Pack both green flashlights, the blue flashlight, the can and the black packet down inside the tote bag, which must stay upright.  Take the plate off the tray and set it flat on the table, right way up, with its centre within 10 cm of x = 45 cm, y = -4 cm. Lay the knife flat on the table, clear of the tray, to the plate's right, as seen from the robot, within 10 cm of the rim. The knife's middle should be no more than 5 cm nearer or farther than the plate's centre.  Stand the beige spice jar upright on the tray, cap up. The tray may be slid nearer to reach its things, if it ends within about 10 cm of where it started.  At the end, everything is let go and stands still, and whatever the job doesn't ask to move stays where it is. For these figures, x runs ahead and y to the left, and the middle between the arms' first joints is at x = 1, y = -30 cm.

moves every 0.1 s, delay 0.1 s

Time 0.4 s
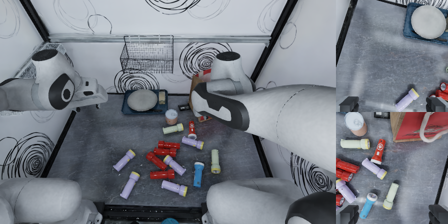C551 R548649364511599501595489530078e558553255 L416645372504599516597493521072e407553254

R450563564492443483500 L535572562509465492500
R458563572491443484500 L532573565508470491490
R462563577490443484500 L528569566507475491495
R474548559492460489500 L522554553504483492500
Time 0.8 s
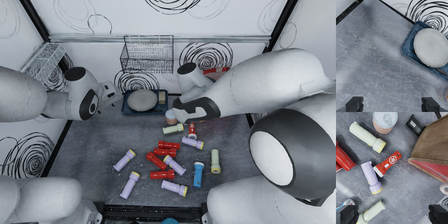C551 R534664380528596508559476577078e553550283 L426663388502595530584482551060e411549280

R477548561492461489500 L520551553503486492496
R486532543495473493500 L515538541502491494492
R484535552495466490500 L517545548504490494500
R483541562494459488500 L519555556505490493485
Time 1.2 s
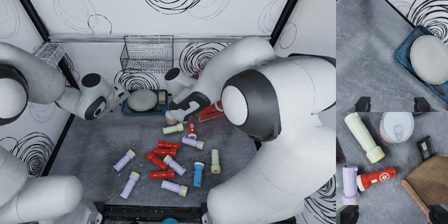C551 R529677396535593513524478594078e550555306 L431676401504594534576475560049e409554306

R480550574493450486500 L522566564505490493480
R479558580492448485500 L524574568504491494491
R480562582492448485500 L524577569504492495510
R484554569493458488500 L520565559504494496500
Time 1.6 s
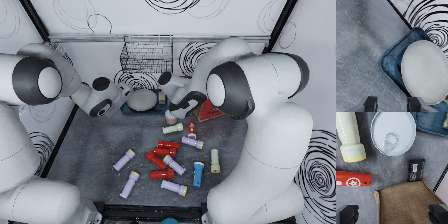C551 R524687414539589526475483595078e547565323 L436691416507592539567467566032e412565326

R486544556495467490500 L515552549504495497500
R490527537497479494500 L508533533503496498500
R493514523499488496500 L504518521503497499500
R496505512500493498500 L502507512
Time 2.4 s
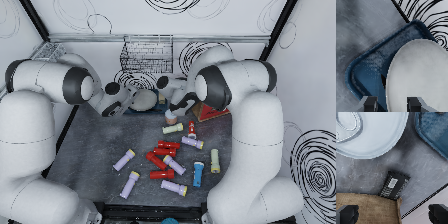C551 R521700430537586534443492582078e544578338 L441705430508590543563462568032e420580341

R500503501 L501504501
R500503501 L501503501
R500502501
hold
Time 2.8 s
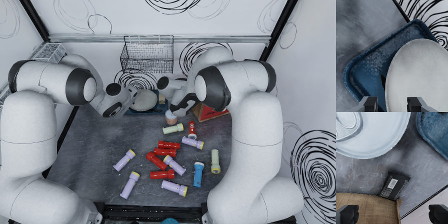C551 R521700431537586534442493581078e544578338 L441706430507590543562462568032e421581341

hold
hold
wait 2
R506512505500495500500 L499505501
R512525510500491500500 L499510504
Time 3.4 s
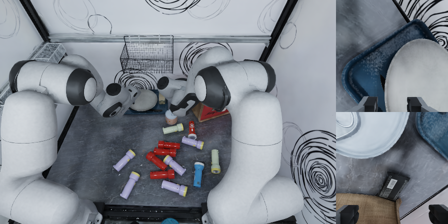C551 R521701431537586535441492581078e544579339 L441706430507590543562462568032e421581342

R517538515500492500500 L500514506
R519547518499495500500 L500517508500500501500
R515542518 L501518509
R510535517 L501517509
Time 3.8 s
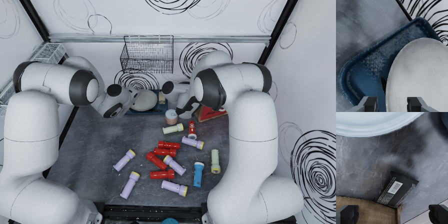C551 R526710434535586537435493576078e545584342 L441710431507590543562462569032e422583343

R504521513 L502516509
R501509509 L502515509
R500502506 L501510507
R500498504 L501506505
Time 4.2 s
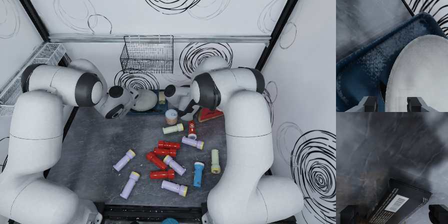C551 R527717437535586537435494576078e544591347 L441714433506590543562463569032e423587346

R500498502 L500503503
L500501502
R501499500500501501470
R501499500500501501470
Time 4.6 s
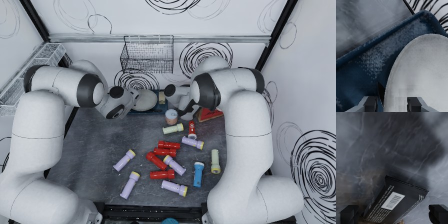C551 R527717438534586537435493575071e545591347 L441715434506590543562462569032e423589346

R500500500500501501472 L500501501500501500486
R500501499500501501488 L500502501500501500486
R490485498500500501469 L500503500500501500479
R480469498500500500469 L500503500500501500484
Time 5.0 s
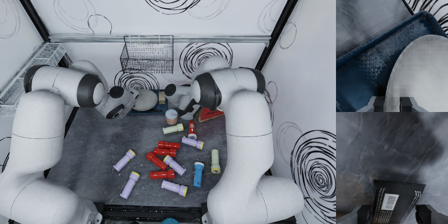C551 R527716438534586537435493576048e545590347 L441715434507590544562462569015e423589346

R477444486501501500460 L501494500503501498486
R479424474500502499460 L503485500506501495486
R495414453500503498460 L504473498509500492487
R511413434500504498490 L503465494510499491489
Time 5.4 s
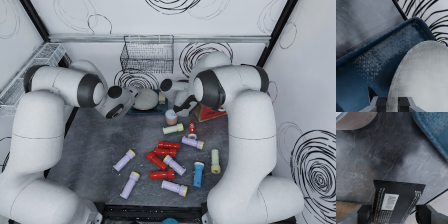C551 R520705438531586540435489575048e545584342 L442712437511587549560455566011e423588346

R525416422499505498490 L500455487509495492491
R533420415498507499490 L497447482507492494492
R538420415496510501490 L491442471503488497494
R540420416495512501490 L486438463500486498494
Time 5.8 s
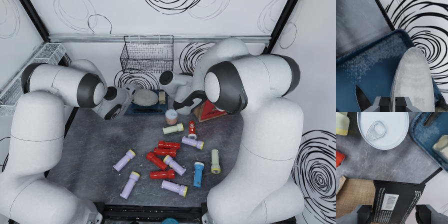C551 R522682423532586540439487578048e548565324 L442702438515580559553443563006e425585343

R544419422493516503490 L477447449499485498495
R547418427491520505490 L469457438497485498495
R554425444487529510490 L463471429497484497495
R559431460483535513490 L461479425497483497495
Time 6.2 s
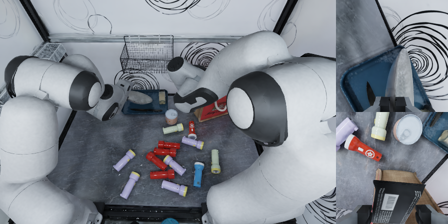C551 R533659406533590528454490588048e552553299 L436689429507578562542442569005e429573332

R563450487482541517490 L461484424498481496495
R564467512482544519490 L463487425498480495495
R563487537482546521490 L465490426498477494495
R561501555482547521490 L465492428499475494495
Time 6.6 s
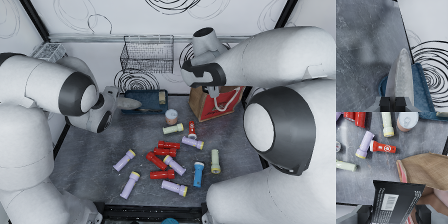C551 R553641401525597502495499600048e556551289 L422687411495579561526442577005e430566322

R556513567483546521490 L466495430499472494495
R551519573483546519490 L467499431499470493495
R536519564486537515490 L474500441499474493495
R524515554488529512490 L481501451500478493495
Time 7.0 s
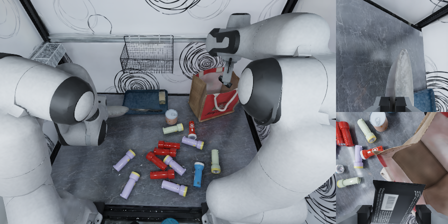C551 R574643416500599483539516591048e561556309 L409687394479580557500442582005e433563316

R507508536492518508490 L491499469500486494495
R495500521495510505490 L499497481501492495495
R489495510497505503490 L503496490501496495495
R488492503497503503490 L505495493501498495495
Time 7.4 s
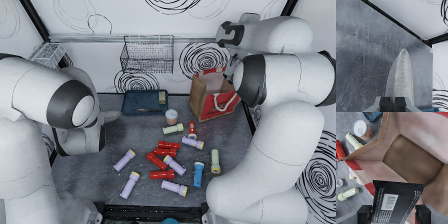C551 R581647427490597478553524581048e565565324 L404688385473580553488443581005e434562313

R488492500497502503490 L505495493501498496495
R488494499498502502490 L505496493501499496495
R491497499 L505496493500499496495
R494500499 L504497495
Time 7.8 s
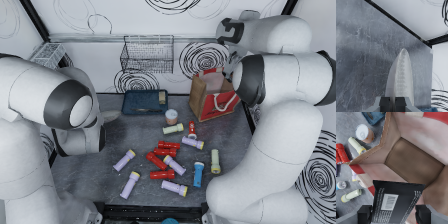C551 R579645427488597477554526580048e565565325 L405688385473581553485442580005e433561312

R498501499 L503498497
hold
R503501499
R502501500 L499502501
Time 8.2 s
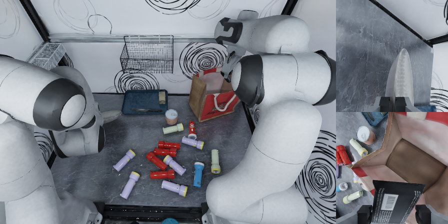C551 R577645427488596476555527579048e564565325 L406687383475581553483442580005e431560311

L499503501
L499503501
L499503501
L499502501
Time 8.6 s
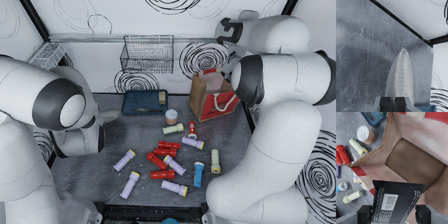C551 R578646427488596476555527579048e564565325 L406687383475581553483443580005e431560311

L499502502
L499502502
L499501502
L499501502
L500501502
L500500503
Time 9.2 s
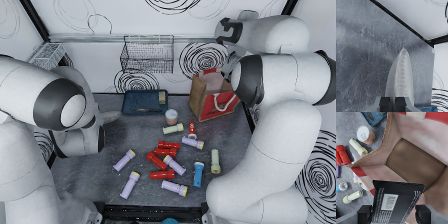C551 R578646427488596476555527579048e564565325 L406687383475581552483443581005e431560311

L500500503
hold
hold
hold
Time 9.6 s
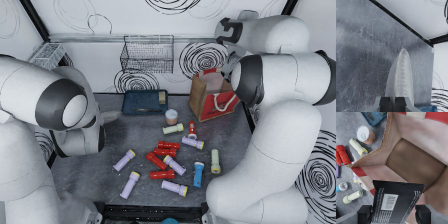C551 R578646427488596476555527579048e564565325 L406687384475581553484443580005e431560311

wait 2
R487503508501501503490 L500512495498500500495
R474506516501503505490 L501524490495500499495
R471529519502503505490 L503536484490500498495
R472551519502503504490 L504543479486499497495
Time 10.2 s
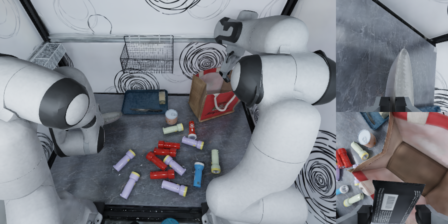C551 R574646429485596477554528579048e564566326 L406690383476583550484445582005e432561313

R482571513501503502490 L506544477482499496495
R490583506499503501490 L507543477478499495495
R496586501 L507540479476499494495
R498584499 L507538482474499494494
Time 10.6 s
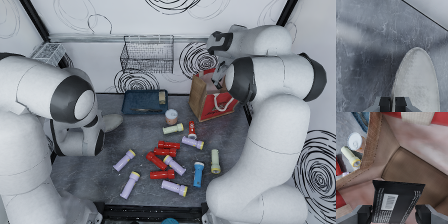C551 R569666433482596478554528579048e564572333 L406702376478591534483462591006e432564318

R497579499 L506534485479499495494
R497575498 L505531488485500496493
R497562499 L505528490491500498492
R497551499 L505527490494500499492
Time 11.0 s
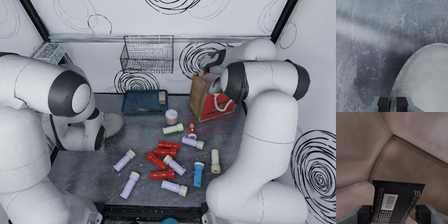C551 R569690433482596477556529578048e564581341 L407710373483597517480480596009e428565322

R497537500 L505521492496500500491
R497527501 L505515494
R497520502 L505510495498500500521
R498517502 L505507495499500499521
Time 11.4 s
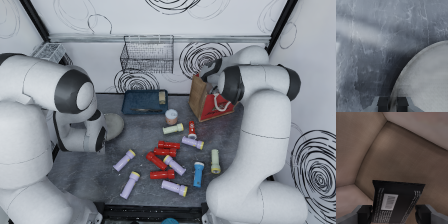C551 R569703432483596477556529578048e565587345 L407714372483598513481483597009e428568326

R498511503 L505506495499500499520
R498506503 L505506496
R498502503502500502514 L505489498
R498500504502500502511 L504471500
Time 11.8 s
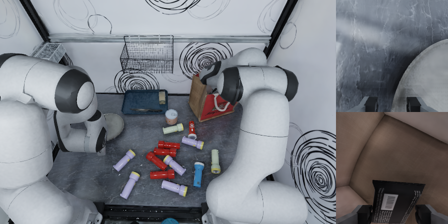C551 R569707432483596477556529578048e565588346 L407716372483598512481484597030e428568326

R498500503502500502511 L519463518499503492500
R497500502501500502505 L536459533498505484500
R498481502 L550467549497507476500
R499463501 L552475560497508473500
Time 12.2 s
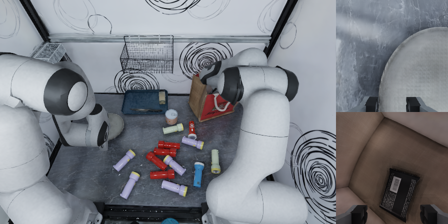C551 R569706433482596478556528578059e565588346 L414710377490599512482487597030e425564322

R500435500 L551484567497509472510
R499412496 L554492570496510471510
R499398493 L558498571496510470507
R499393491 L561504571497510470500
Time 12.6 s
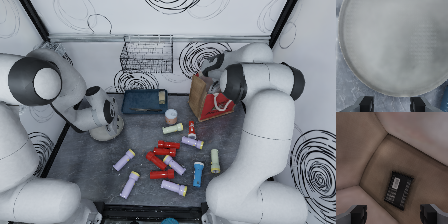C551 R569692435481596480555528579059e565582342 L430703395517598508487494599039e411564325

R497395486498500498500 L563508571498510470500
R495400482498500497500 L563509572498510470500
R479424462501495495500 L563508572499510470500
R465446444504491492500 L563507574500510469500
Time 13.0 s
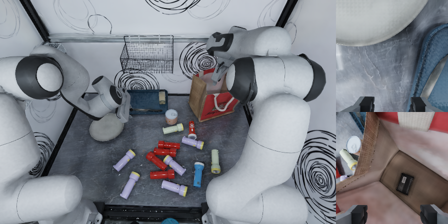C551 R567660435480596481553527581059e564570331 L447703414544590502495501600039e405574337

R451473425505487490500 L563508570501509470500
R442492413507484489500 L562511566502508472500
R439507409509482488500 L552517548502506479500
R440515408511480488500 L542521531502504486500
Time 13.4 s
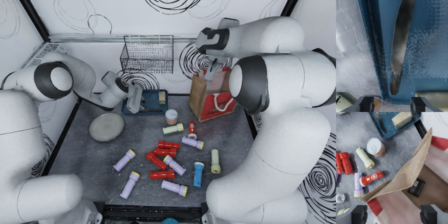C551 R552650421488598484542519589059e559559316 L464705431564576496503502600039e402590349

R442525414512479488500 L528516517502503491500
R443532420512478489500 L519508508502503494500
R444542433512478490500 L512499505502502496500
R444551443512478490500 L508494504502502497500
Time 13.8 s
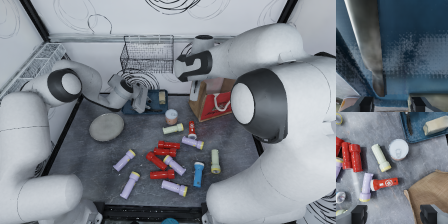C551 R531658401499600493520507598059e553553301 L471711436570571496504502600039e402600354

R447560458512478491500 L507492503502502497500
R448567469511478492500 L507493501502502497500
R450572480509478494500 L506495500501502498500
R451576488507479495500 L505497499
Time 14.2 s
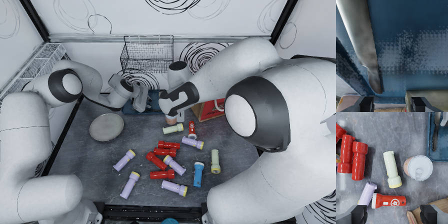C551 R512674389508599507495494600059e549554301 L472710438572570496505501600039e402601355

R460566494505484496500 L502499498
R468554498504488497500
R481533504503494498500 L498500499
R491516507502498499500 L497500499
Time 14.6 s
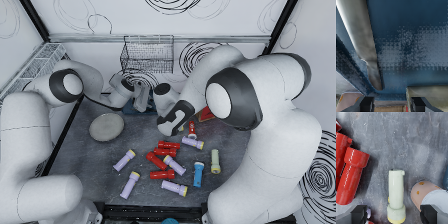C551 R500693386509599513476490597059e544560314 L474710437572569495506500600039e403601355

R498505507 L497500499
R501500505 L497500499
R502499502
hold
